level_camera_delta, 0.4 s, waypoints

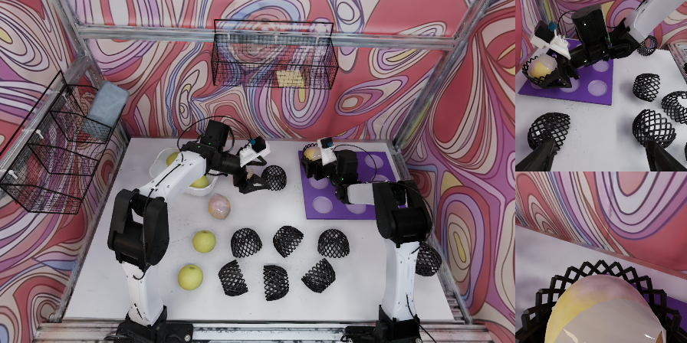R 233 802 702, -40 33 85, 90 0 43, 89. L 37 673 523, 88 46 6, 10 -6 -99, 84. Camera 886, 2 78 62, 100 -3 0

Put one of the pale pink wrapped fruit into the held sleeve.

R520510545505528501489 L494483496505500499499
